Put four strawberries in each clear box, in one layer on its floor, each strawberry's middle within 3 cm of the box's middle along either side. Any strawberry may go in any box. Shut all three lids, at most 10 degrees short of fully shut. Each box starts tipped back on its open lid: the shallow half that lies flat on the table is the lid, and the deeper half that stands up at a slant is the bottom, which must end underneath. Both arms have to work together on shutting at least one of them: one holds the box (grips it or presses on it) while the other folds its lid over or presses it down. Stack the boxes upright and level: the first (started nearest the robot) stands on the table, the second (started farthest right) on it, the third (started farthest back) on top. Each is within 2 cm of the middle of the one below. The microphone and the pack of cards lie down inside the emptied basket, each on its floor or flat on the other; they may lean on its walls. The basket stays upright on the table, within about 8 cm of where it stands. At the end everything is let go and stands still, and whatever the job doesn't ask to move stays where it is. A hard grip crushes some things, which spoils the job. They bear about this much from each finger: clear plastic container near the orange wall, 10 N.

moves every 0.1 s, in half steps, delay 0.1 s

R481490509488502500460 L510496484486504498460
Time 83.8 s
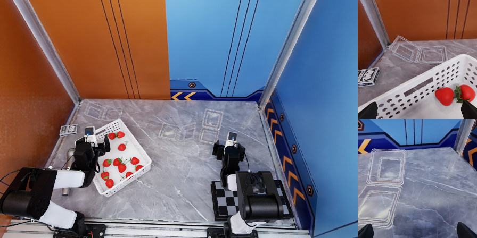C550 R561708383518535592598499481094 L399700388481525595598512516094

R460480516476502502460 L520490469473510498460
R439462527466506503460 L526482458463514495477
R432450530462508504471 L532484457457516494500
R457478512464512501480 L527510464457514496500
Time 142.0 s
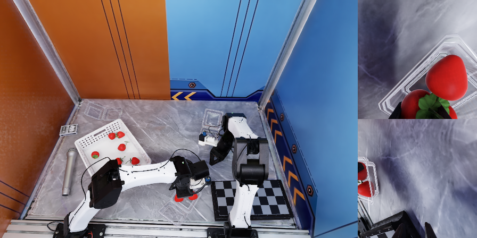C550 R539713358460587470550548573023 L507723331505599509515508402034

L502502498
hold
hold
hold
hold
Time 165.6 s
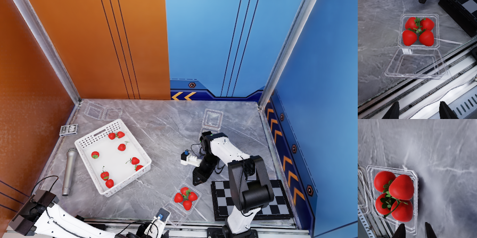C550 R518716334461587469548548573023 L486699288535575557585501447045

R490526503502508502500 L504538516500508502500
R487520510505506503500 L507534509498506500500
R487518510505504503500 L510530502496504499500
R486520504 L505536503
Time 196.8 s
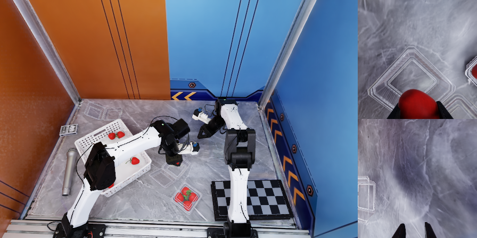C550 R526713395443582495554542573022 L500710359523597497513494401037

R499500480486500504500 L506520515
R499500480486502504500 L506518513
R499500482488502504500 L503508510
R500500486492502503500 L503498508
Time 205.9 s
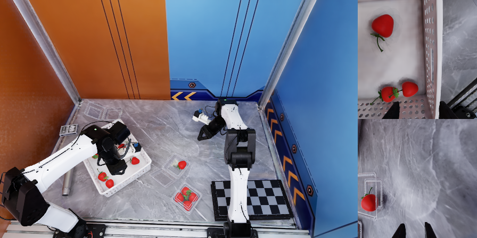C550 R526713392441580490553548570022 L437697343504600501558498418045

L432500476497494507500
L449518481499498506500
L461536483
L461548485497500505500
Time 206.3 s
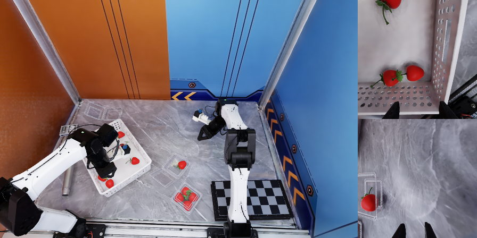C550 R526713392441580490553548570022 L426699340501600499562499421045

L467538495
L481522505
L489520508506502499500
L497520508506502499500
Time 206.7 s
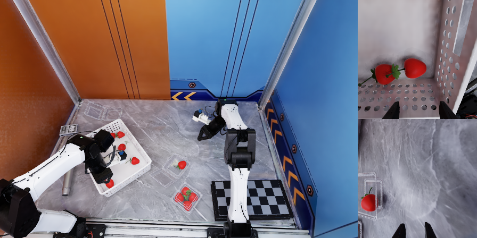C550 R526713392441580490553548570022 L421705337499600496563498422045

L497522507
L497520507
L497520507
L497520505
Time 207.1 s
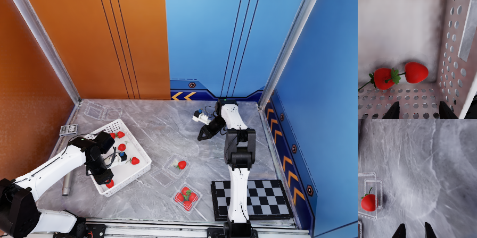C550 R526713392441580490553548570022 L421708338499600497563498422045

L497520505
L497516505
L497510505
L497508505
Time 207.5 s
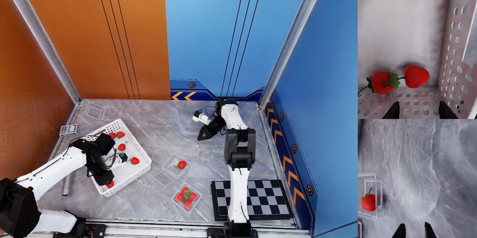C550 R526713392441580490553548570022 L422711338500600498563499422045

L496506503
L496506501
L494506499
L496504499
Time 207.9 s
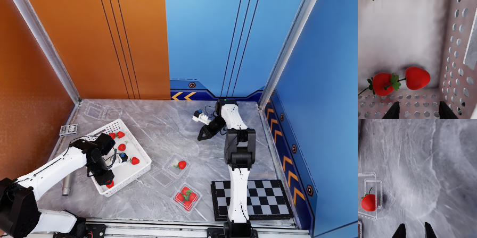C550 R526713392441580490553548570022 L422711338500600499562499422045

L496502501
hold
hold
hold
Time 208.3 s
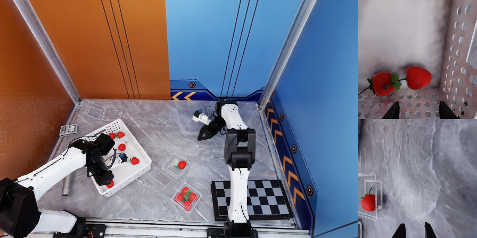C550 R526713392441580490553548570022 L421711338499600499562499422045

hold
L500516500500500500510
L500532502500500500510
L501544504500500500506
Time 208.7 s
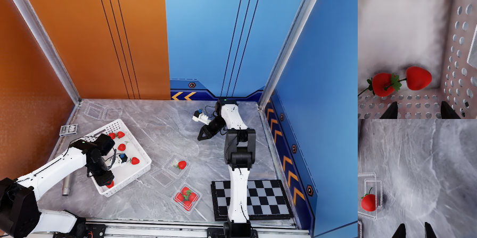C550 R526713392441580490553548570022 L421712338499600499562499422051

L501544508
L504536512
L504528512
L504518512
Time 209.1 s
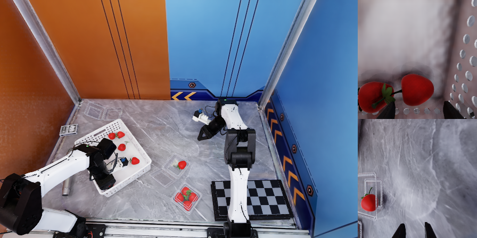C550 R526713392441580490553548570022 L420719337499600497562499422054

L503516510
L503516508
L503518506
L503518504
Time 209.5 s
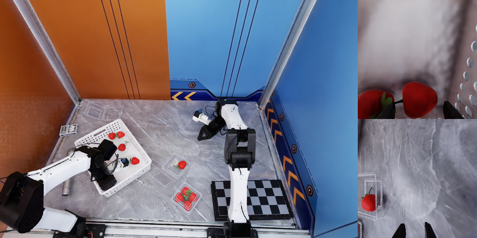C550 R526713392441580490553548570022 L421722338499600498562499422054

L503518504
L501514504
L501508504
L503504504
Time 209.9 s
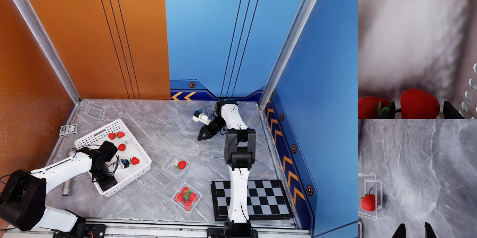C550 R526713392441580490553548570022 L421724338499600499562499422054

hold
hold
hold
hold
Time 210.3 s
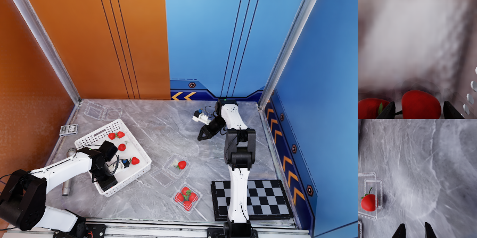C550 R526713392441580490553548570022 L421725339499600499562500422054

hold
hold
hold
L500500500500500500474
L500500500500500500474
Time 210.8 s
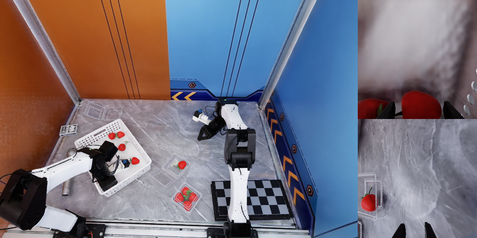C550 R526713392441580490553548570022 L421725338499600499562499422048

L500500500500500500486
L500500500500500500492
L500500500500500500492
L500500500500500500492
L500482500
L500462500
L500436500500502498490
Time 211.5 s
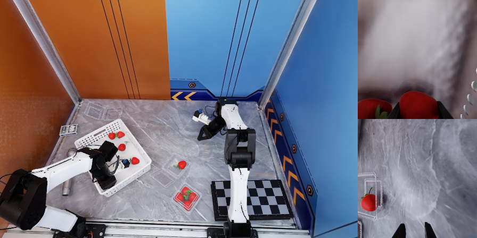C550 R526713392441580490553548570022 L421725338499600498562499422037

L503414504501506494490
L502386500499510492490
L499370492495514491490
L525372490492518487490
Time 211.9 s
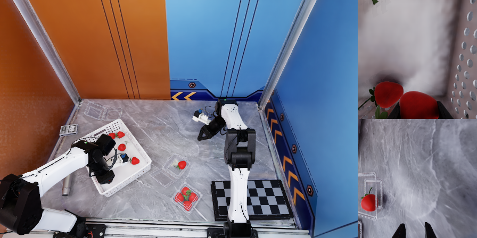C550 R526713392441580490553548570022 L421712341500600500560500420037

L551384488490522485490
L575426485488520486490
L587464487486516488490
L588490491484510490490
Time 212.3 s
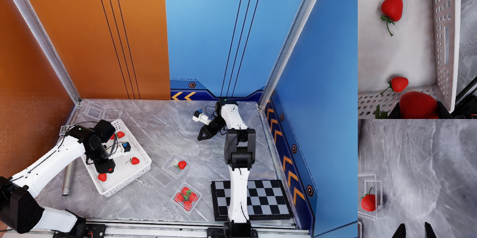C550 R526713392441580490553548570022 L429696344507600501551497414037

L589492501488506490490
L593486511494504489490
L595486514498504486490
L597486516498502486490
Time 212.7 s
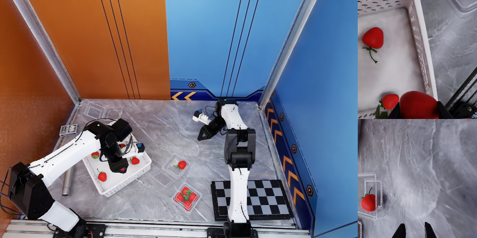C550 R526713392441580490553548570022 L443696344508599495545491411037

L598488518498502486490
L600488520500502486490
L600488520500504486490
L600486520500504484490
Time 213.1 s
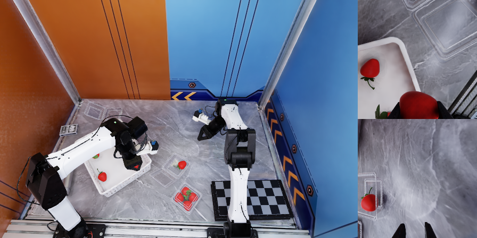C550 R526713392441580490553548570022 L457696347512599494541489409037

L600486520498504484490
L600488518498504484490
L599488516498506486490
L599490514496506486490
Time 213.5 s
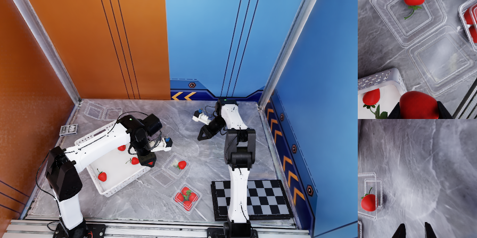C550 R526713392441580490553548570022 L473696351517598494536488408037

L597494512496506488490
L595500510494506489490
L588504507492508489490
L567530500491504493490
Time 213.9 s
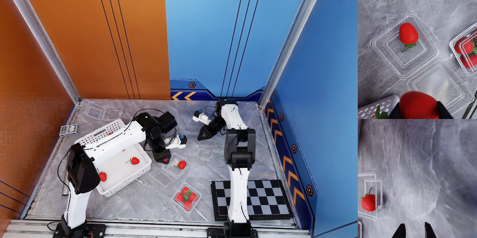C550 R526713392441580490553548570022 L488697355521597494531487406037

L548554495490502499490
L533570491490500501490
L527578492492500501490
L521578493492500501490
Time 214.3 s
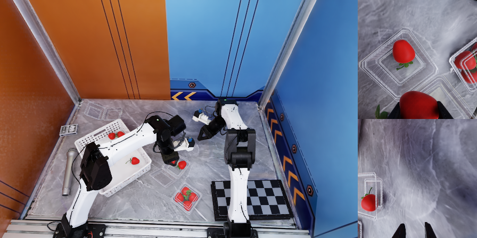C550 R526713392441580490553548570022 L495705355520597490530484406037

L518566495494498499490
L520554499496498499490
L518538497
L518530497
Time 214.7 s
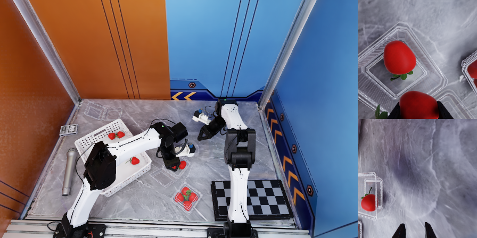C550 R526713392441580490553548570022 L495716355517598488530483406037

L515528494
L513528492
L513528492
L513526492
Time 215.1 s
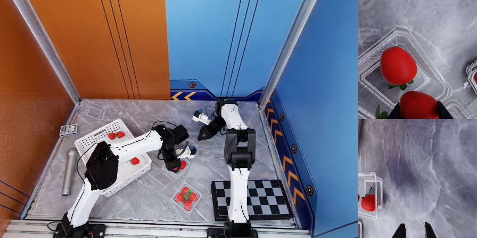C550 R526713392441580490553548570022 L496719355518598488530483406037

L513526494
L513526494
L511522494
L509516493
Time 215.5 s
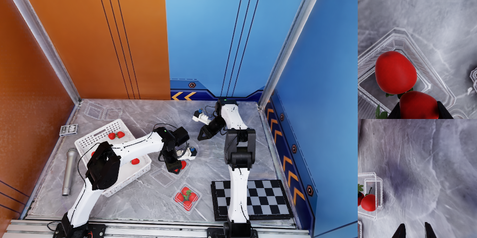C550 R526713392441580490553548570022 L497722354518598488530483406037

L507510493
L507508493
L507506493
L507506493
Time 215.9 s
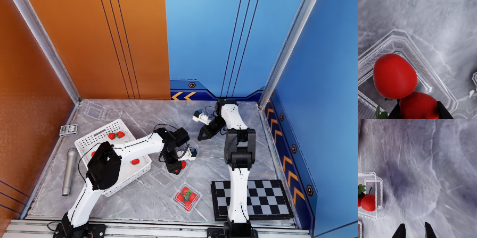C550 R526713392441580490553548570022 L497723354518598488530483406037

L505506493
L503504495
L501502496
hold
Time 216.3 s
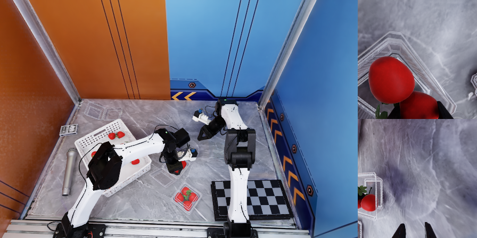C550 R526713392441580490553548570022 L498724354519597487531482407037

hold
hold
hold
L500500500500500500514
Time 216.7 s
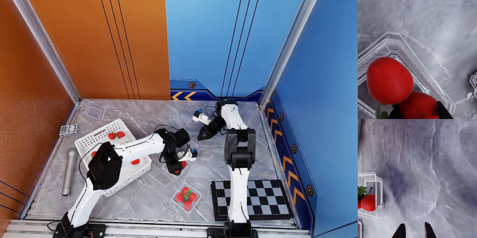C550 R526713392441580490553548570022 L498724354519597487531481407037

L500500500500500500508
hold
hold
hold
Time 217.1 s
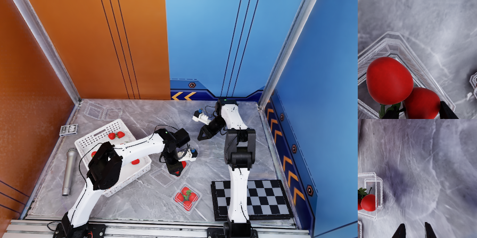C550 R526713392441580490553548570022 L498724354519597487531481407045

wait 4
L496482503
L493464505
L491438507502498500500
L493414509506498499500
L488384512510494499500
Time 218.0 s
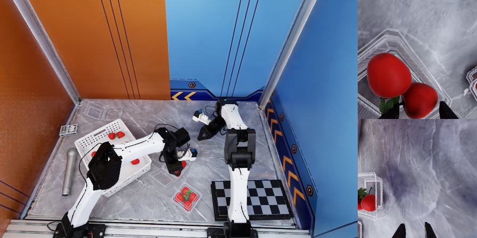C550 R526713392441580490553548570022 L498721353518597486531481407045

L478360513512490498500
L451368521514490498500
L427384529516490498500
L410408535514488500500
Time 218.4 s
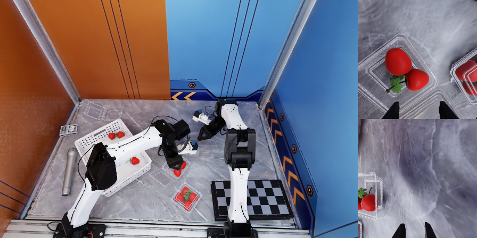C550 R526713392441580490553548570022 L497708355520597490533483407045

L401440541512490502500
L403464541510494502500
L403476539510498502500
L407472542514500498500
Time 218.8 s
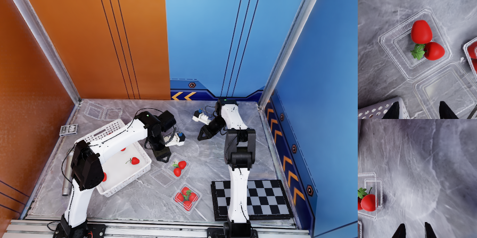C550 R526713392441580490553548570022 L483702360519598492540485410045

L410466548518500495500
L414462549519502495500
L414464549519502495500
L414468547519502495500
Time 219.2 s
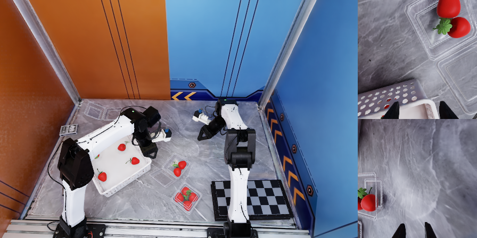C550 R526713392441580490553548570022 L469702366519598494543487411045

L412470545518502497500
L412470545518502497500
L412468545518502497500
L409470542518502497500
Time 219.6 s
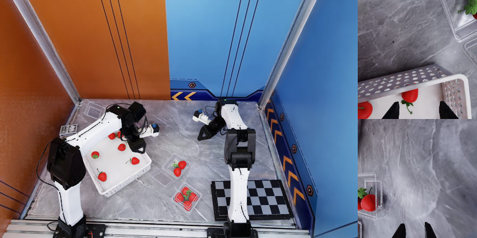C550 R526713392441580490553548570022 L455702372520598497545489411045

L411470541518502499500
L411470541518504499500
L413470541518504499500
L411472539516504500500
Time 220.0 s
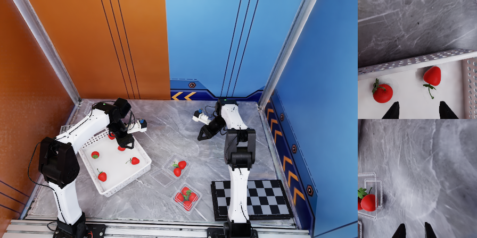C550 R526713392441580490553548570022 L441701378520598501547491412045

L411472537516502500500
L412474537516502500500
L432494534514504500500
L454512529514504500500
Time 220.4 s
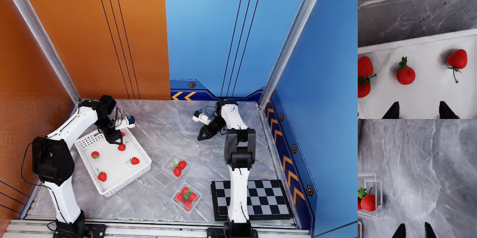C550 R526713392441580490553548570022 L427701384520598505550494413045

L471526524512506498500
L479530519508506499500
L483516521508504499500
L489514520508502499500
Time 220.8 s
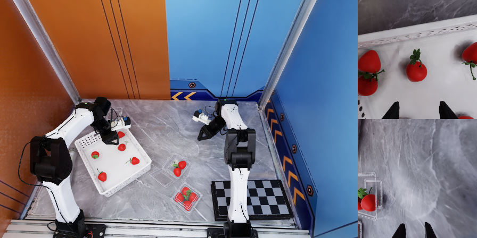C550 R526713392441580490553548570022 L423706386520598507549497413045

L496518513
L497520508
L497518508
L498516510
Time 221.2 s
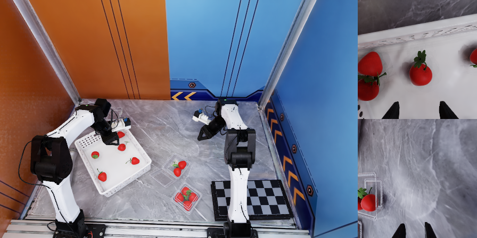C550 R526713392441580490553548570022 L422709387520598508548498413045

L499514508
L499514508
L499510506
L499506506
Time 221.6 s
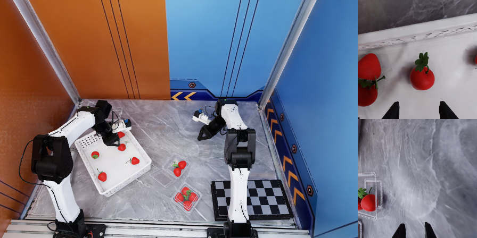C550 R526713392441580490553548570022 L423712388520598509548498413045

L499500504
hold
hold
hold
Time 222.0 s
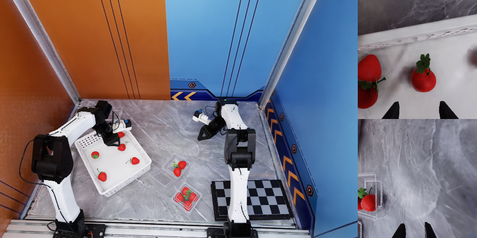C550 R526713392441580490553548570022 L423712388520597510548499413045

L504514499502502500509
L509528495500502500509
L511540494500502500506
L512538500
L513534506
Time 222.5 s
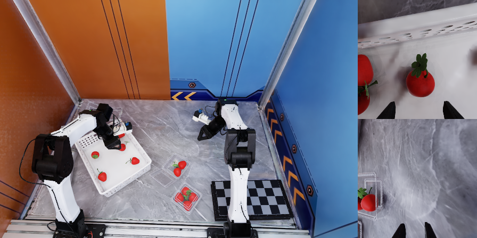C550 R526713392441580490553548570022 L423717386520598508548498412054

L513528508
L509516509
L507512509
L505512507
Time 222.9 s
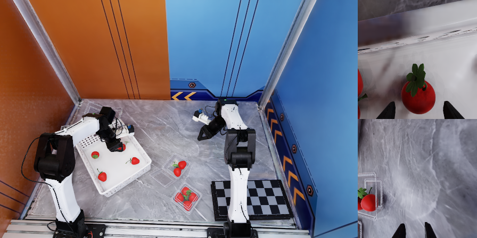C550 R526713392441580490553548570022 L424721387520597509547498412054

L505516505
L507520503
L507520503
L505514503
